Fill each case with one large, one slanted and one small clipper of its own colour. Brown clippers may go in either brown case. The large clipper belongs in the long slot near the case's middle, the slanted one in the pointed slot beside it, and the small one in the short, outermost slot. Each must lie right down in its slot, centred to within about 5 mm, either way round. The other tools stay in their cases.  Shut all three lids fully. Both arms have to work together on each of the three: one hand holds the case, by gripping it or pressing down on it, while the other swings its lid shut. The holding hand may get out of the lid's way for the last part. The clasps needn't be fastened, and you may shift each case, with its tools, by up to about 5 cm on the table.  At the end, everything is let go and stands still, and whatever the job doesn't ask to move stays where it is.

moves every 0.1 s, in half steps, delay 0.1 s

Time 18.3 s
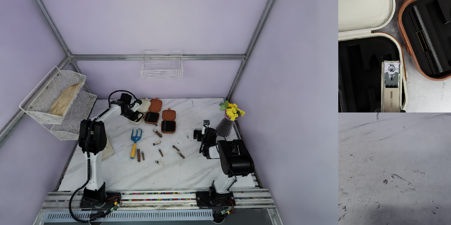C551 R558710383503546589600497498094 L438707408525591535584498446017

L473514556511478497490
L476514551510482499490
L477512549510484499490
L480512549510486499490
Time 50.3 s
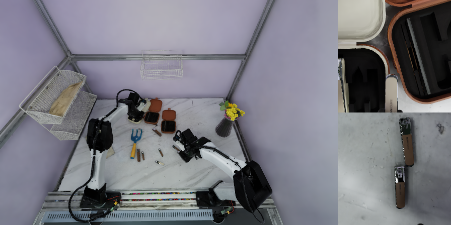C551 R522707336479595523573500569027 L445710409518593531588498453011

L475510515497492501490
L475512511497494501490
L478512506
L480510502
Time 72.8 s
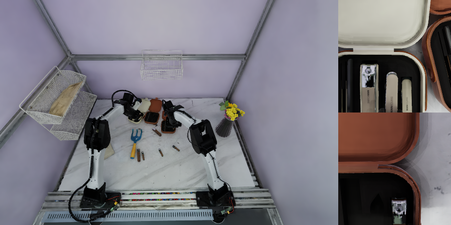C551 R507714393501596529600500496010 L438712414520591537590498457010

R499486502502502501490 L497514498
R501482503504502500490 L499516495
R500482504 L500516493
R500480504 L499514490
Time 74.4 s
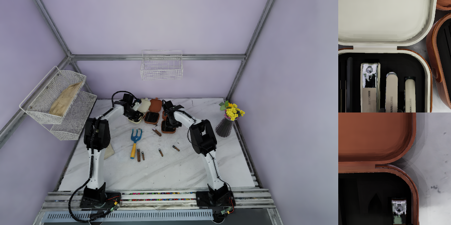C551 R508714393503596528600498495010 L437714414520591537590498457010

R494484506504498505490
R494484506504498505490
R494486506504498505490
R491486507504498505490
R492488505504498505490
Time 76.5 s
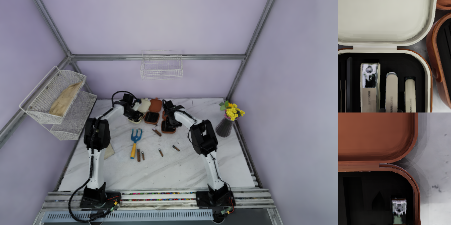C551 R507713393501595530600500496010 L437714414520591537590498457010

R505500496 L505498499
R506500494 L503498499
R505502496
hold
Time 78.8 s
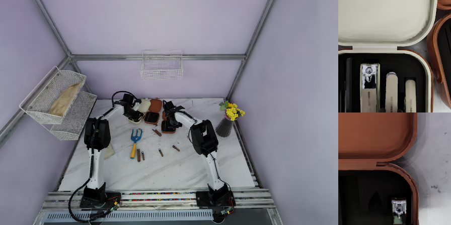C551 R508714393501595530600500497010 L437714414520591537590498457010

R501510498 L502514497
R501510498 L502514497
R499510497 L502512497
R499510497 L502508497
R499508497 L502508497
R501508498 L500508496
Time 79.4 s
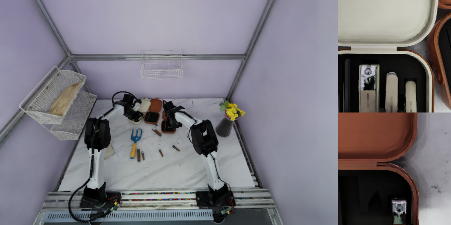C551 R508714393501595530600500497010 L437715414520591537590498457010

R501508498 L500508496
R501508498 L500508496
R501508498 L501506494
R501508498 L501506494
R501508498 L501506494
R501508498 L500506493
R501508498 L501506494
R500506500 L501504494
R500502500 L500502496
R500498500 L501496498
R499492502502502501490 L500492500500500500491
R501488503 L501486503503500499491
R500482504503502502490 L501482505
R500482504 L501480505
R500480504 L501480505504500500491
R500480504 L501480505
R500480504 L501480505
R500480504 L501480505
R500480504 L501480505
R500482504 L501480505
R500482504 L501480505
R500482504 L501480505
R500482504 L501480505
R500482504 L501480505
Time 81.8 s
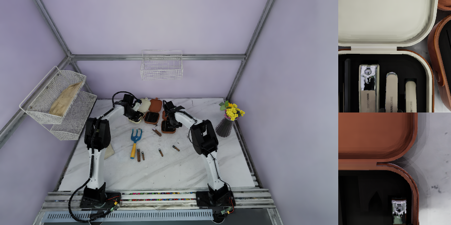C551 R508714393501595530600500497010 L437715415520591537590498457010

R498482503 L501480505
R498484503 L501480505
R498486503 L501480505
R499488502 L501480505
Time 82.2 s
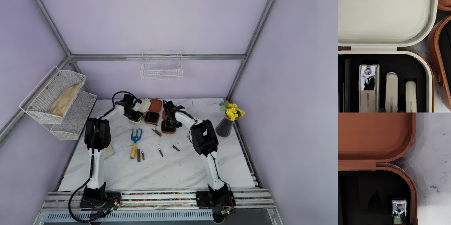C551 R508713393501595530600500497011 L437715415519591538590499457010

R498490503 L501480505
R499494502 L501482505
L500482504
L499482506
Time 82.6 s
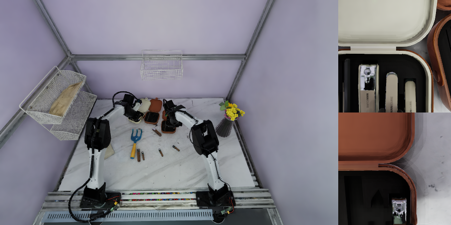C551 R508712393500595531600501496011 L437715415519591537590499457010

L499484506
L499484506
L498490503
L497494501
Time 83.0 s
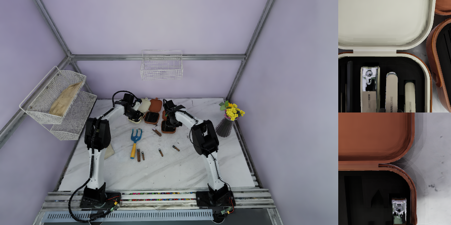C551 R508712393500595531600501496011 L437713415519590538590499457010

L497496501
hold
hold
hold
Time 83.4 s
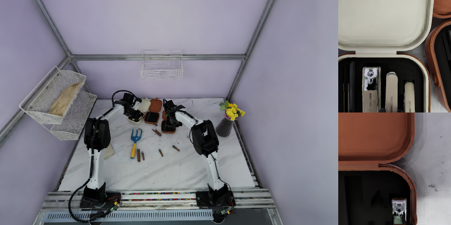C551 R508712393500595531600501496011 L437712416519590539590500457010

hold
R498504499 L499504497
R498506499 L500506496
R498508496 L500508493
R498510496 L500510493
R499510495 L498512492
R500510493 L499514495
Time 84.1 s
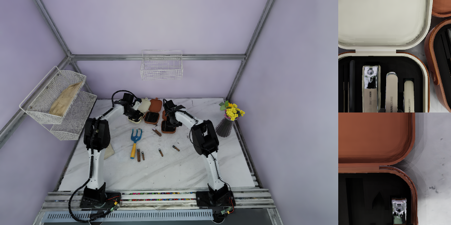C551 R507712394500595532600502496011 L437712415519590539590500457010

R500512493 L500514496
R500510493 L499512497
R499508495 L499512497
R498504496 L500512496
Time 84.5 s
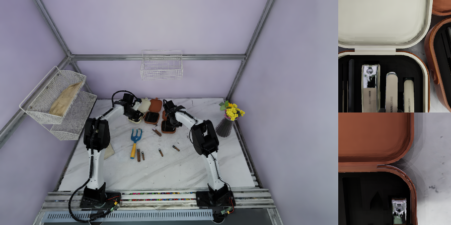C551 R508712393500595532600501496011 L437712415519590539590500457010

R498504496 L502510497
R499504497
hold
hold
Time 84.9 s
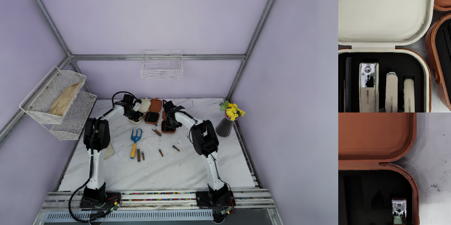C551 R507713393500595532600501496011 L437714414519590539590500457010

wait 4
R500504500
R500506500 L498504499
R501510498498500499490 L499506497
R501512498 L499508497
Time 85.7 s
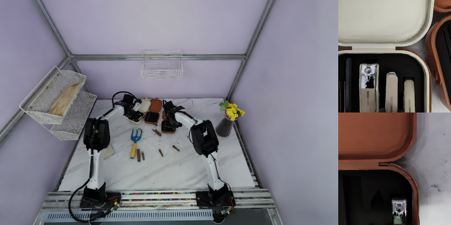C551 R507713393500595532600501496011 L437714414519590539590500456010

R501514498 L501508498
R501514498497500498490 L499506502498500499491
R501514498 L501506503
R500512500 L501504503
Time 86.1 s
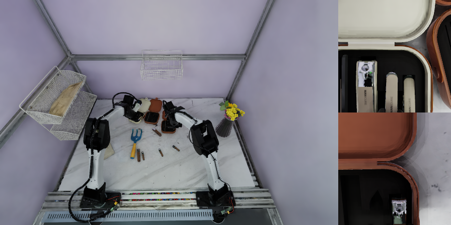C551 R508714393500595532600501496011 L437715414519590538590499456010

R500512500 L503506502
R500512500 L503504502
R500512500 L503506502
R500512500 L503504502
R500512500 L503506502
R500508500 L502506501
R501510498 L501504503
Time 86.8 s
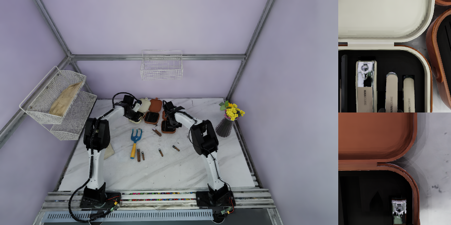C551 R507714393501595531600501496011 L437715414519590538590499456010

R502508497 L501504503
R502508497 L503504502
R502508497 L502504501
R502508497 L502506501
R502508497 L500508500
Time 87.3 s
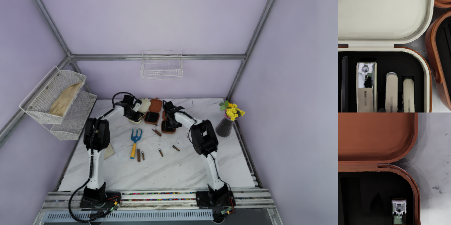C551 R507714393501595531600501496011 L437715414520590539590499456010

R502508497 L500508500
R502508497 L498508499
R502508497 L498510499
R502508497 L499510497
R502508497 L499508497
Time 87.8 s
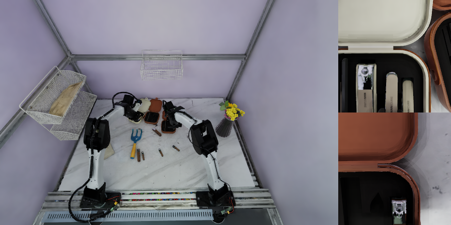C551 R507714393501595531600501496011 L438715414520590539590499456010

R502506497 L498508496
R502506497 L498508496
R502506497 L498508496
R502506497 L498508496
R502506497 L498506496
R502506497 L498506496
R502506497 L498506496
R502506497 L498506496
R502506497 L499506497
R502504497 L499504497
R501502498 L498502499
R500498500500500500490 L500496500500500500491
R500492500 L499492502
R501488503503502502490 L501486503503500499491
R501484503 L501482505
R501482503 L501480505
R500482504 L501480505505500499491
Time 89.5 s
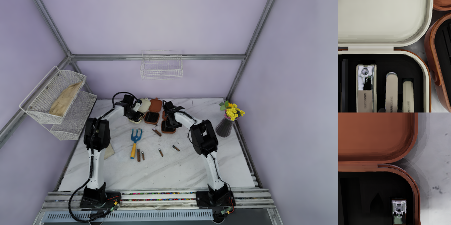C551 R507714393501595531600500496011 L438715414520590539590499456010

R500482504 L501480505
R500482504 L501480505
R500482504 L501480505
R500482504 L501480505
R500482504 L501480505
R500482504 L501480505
R498482503 L501480505
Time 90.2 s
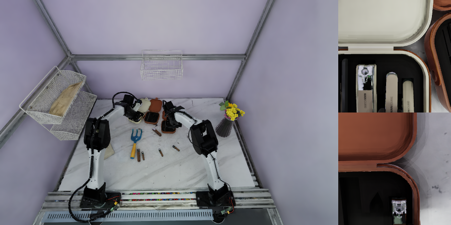C551 R507714393501595531600500495011 L438715414520590538590499456010

R499482506506500501490 L501482505
R498484508506500501490 L501482505
R496484507506500501490 L501484503
R496484507505500503490 L501484503
